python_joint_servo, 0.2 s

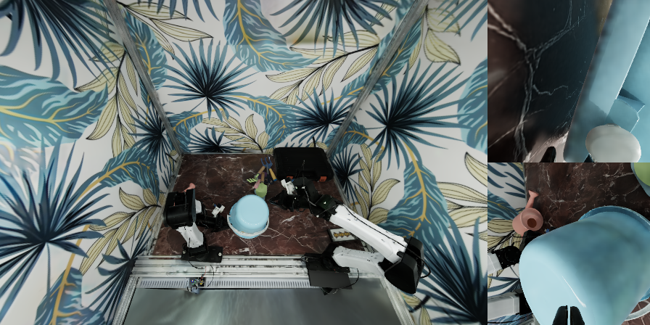R joints 44 66 54 -28 -21 60, 205 -24 228, 25 76 -60, 1 -63 -78, 4. L joints 14 97 21 -38 62 22, 140 185 31, 2 -90 -43, 10 -42 90, 17. Camera -133 90 914, 64 4 -77, 6 -100 0
right.servo_j([0.776, 1.146, 0.935, -0.486, -0.363, 1.043])
right.gripper.move(0.004)
left.servo_j([0.237, 1.694, 0.369, -0.657, 1.090, 0.388])
left.gripper.move(0.017)

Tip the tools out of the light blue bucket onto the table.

right.servo_j([0.858, 1.179, 1.016, -0.605, -0.252, 1.128])
left.servo_j([0.208, 1.726, 0.342, -0.527, 1.144, 0.323])
left.gripper.move(0.016)
